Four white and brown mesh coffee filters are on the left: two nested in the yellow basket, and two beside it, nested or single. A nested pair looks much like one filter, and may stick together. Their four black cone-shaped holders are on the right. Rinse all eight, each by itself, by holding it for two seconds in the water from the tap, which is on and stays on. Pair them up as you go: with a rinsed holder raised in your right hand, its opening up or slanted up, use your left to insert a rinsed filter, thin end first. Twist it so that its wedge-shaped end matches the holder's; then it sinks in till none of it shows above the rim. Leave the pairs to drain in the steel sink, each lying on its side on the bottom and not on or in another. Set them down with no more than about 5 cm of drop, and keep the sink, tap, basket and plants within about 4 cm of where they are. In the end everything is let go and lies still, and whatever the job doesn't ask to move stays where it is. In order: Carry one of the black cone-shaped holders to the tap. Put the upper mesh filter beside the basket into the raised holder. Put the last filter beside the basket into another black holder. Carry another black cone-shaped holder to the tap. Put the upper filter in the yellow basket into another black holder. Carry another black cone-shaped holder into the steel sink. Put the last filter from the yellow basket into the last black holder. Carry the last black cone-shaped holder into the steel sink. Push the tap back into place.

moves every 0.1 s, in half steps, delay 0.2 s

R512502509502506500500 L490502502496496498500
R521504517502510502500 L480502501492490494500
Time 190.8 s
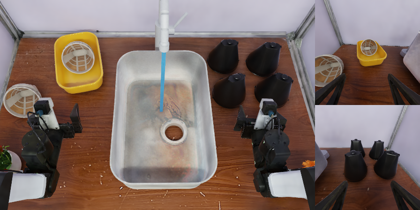C564 R580683344511525596599494491094 L428681346498520598600497502093

R550508542506524504500 L456504504481476485482
R577500566514538507500 L430500509475464479482
R599496577522546509500 L405502516467450472460
R607494571526548511500 L395524511455442468469
R590488548526538509500 L408542506453444470471
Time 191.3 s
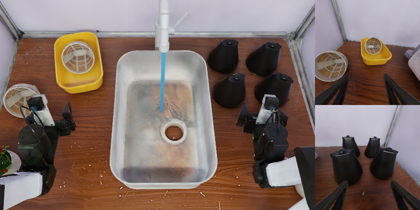C564 R591689353526526593597495475094 L418680348485531594598489519054

R571484529524528507500 L422546498457450472486
R539480512518516505500 L446544490467464480492
R522480507514510505500 L463538488475474487500
R510482504512506503500 L478524489484484493500
R508486504510506502500 L484508495492490498500
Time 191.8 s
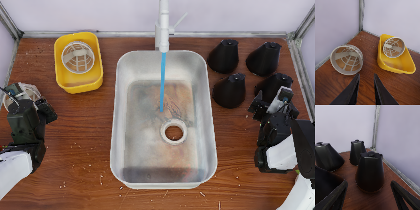C564 R600690358537521591593499462094 L408685349471551581589483542032

R508488504508506502500 L486498499498492500500
R508490504506504502500 L486494503500494500500
R506494504506504502500 L486490505502494500500
R504496502 L488492505502494500500
L494494504
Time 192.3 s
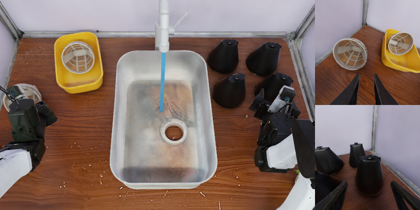C564 R601688359538518591592501461094 L407687348470554578587483546032

hold
hold
hold
hold
R504502510 L498506510
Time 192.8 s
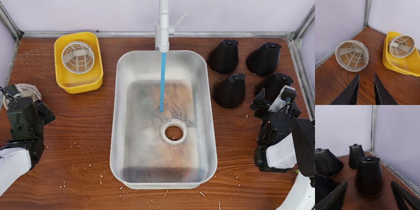C564 R602688359539517590591502460094 L406686348468554578586483547032

R509504520 L495512520502500502500
R520508543502500496500 L486524539
R527516559502500496500 L479526557508498502500
R527520563502498494500 L475518565510498502500
R521514559502496494500 L477510563512500503500
R512510545500494494500 L482498551514502503500
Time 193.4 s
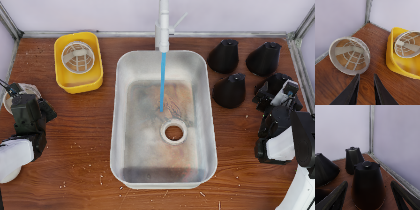C564 R607689367543513589590503456094 L403695354467557575585484550032

R506508534498494494500 L488494541512504503500
R501508520496494496500 L495494528510506502500
R497512512494494496500 L501492520508506502500
R496516506494494496500 L503492512506506502500
R496518504492494498500 L504492510506506500500
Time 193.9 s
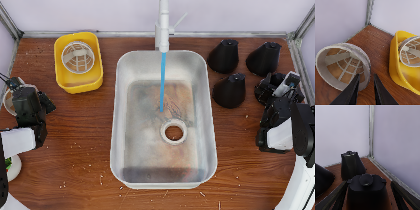C564 R610688374543509590590504456094 L400696361465554577585483550032

R496516504494496498500 L504492508504506500500
R496510504494496498500 L506494508504506500500
R494510504494496498460 L506494506504506502468
R494510502494496498460 L504496504502504502468
R496510500494496498460 L504498502502504502488
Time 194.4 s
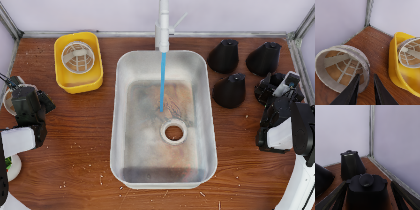C564 R609689374542510590590503457079 L400695362466552578585482549008

R496510500494498498460 L502504498
R498510500496498500460 L502504498
R498512500 L502504498
R498512498 L500504498
R498510498 L500504496
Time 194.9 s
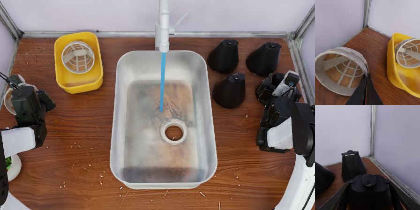C564 R609689375542510590591502458079 L400695363467551579586482547003

R498500496 L502496490
R498490492 L505488482
R499460482 L510464462
R499430474 L515442443
R500400466 L519418431
R504372466506502500490 L521412429
R505380470510502498490 L519436431494498498497
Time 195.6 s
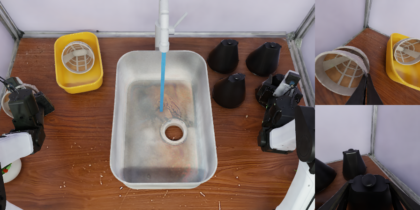C564 R608685372540515590591500459079 L401687357467550580586482547003

R505404472508502500490 L519462435490498498497
R505446480 L516494451486498495497
R505472486 L512512464486498497497
R504478490506504500490 L507518476488496497497
R506470490510504500490 L505512484492496498497
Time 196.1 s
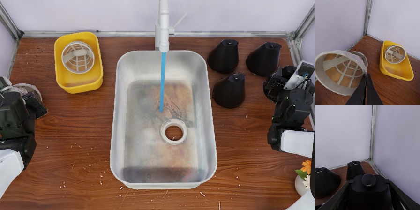C564 R608671368540515590592499460079 L403675348467549581587482546003

R506462492512504501490 L505506486496496498497
R506460492514504501490 L503502488
R506460494514504501490 L502498490
R504466496512502501490 L500496494
R504476498510502500490 L500496498
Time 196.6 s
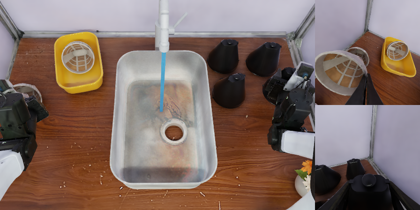C564 R608671368540516590592499460079 L404677347467552579586482548003

R502486498508502500490
R502492500
hold
hold
hold
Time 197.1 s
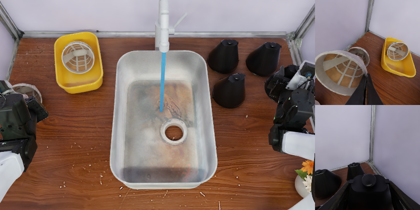C564 R609667367540511591591501459079 L404676346466552578586482549003

hold
R500504500
R500504500
R500504500
R498504500
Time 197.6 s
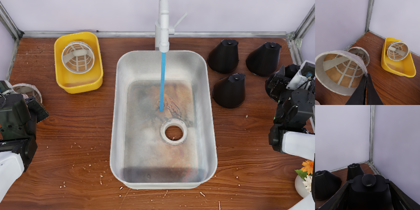C564 R609667367541511591591501459079 L405676346467552579586482548003

R498504500
R498504500
R498504500
R498504500
R498504500
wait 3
L508488500500504502497
L516478499500506504497
L540446498498516506497
L558418497498522510497
L580390496497532516497
L592378492495536518497
L603392481491540520497
L605406473485542521497
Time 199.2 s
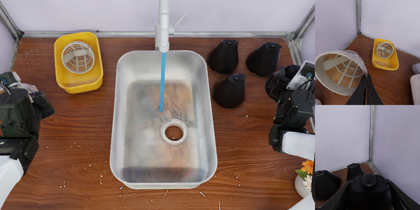C564 R609667367541511591591501459079 L418660347478548585593485533003

L612426465483546523497
L614434461483548523497
L622450456483552523497
L626458454483554523497
L634478456481556525497
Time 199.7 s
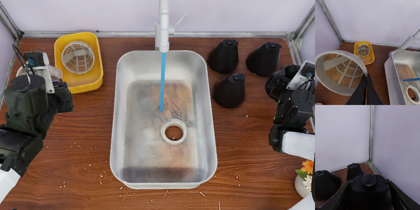C564 R609667367541511591591501459079 L445641342502550587600496500003

L638496462479558525497
L644518469477556525497
L643526475477556525497
L647530485479552523497
L646528497479548523497
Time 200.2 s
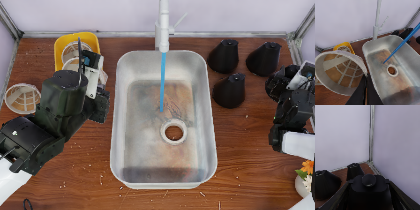C564 R609667367541511591591501459079 L476639336527560575592506462003

L646524511479542523497
L641520521481538523497
L615516523483530519497
L589516518485524519497
L548514508487514515497
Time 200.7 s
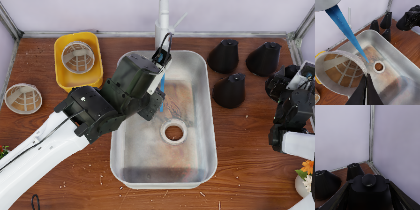C564 R609667367541511591591501459079 L509643340537573558576511436003

L524510501491510512497
L504512494492506508497
L500508494494504506497
L502508498496504504497
L504506500496504504497
